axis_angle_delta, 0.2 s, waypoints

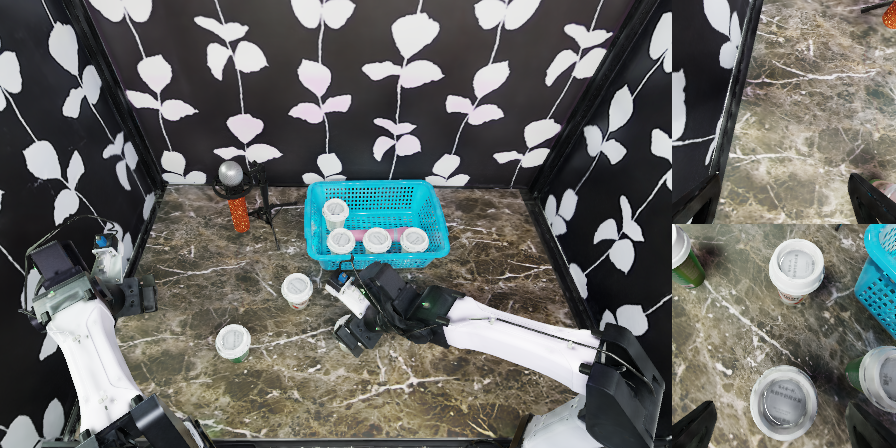R 241 20 131, 36 48 -80, 81 -59 0, 93. L 258 455 190, 56 10 -82, 18 -98 0, 93. Camera -124 67 879, 64 -2 -77, 0 -100 2

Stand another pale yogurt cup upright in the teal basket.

right position: -0.3 -1.0 -1.5; rotation: -0.74 0.55 -0.38 2.6; gripper: 9.4
left position: 0.0 0.0 0.0; rotation: -0.42 0.20 0.89 0.1; gripper: 9.4
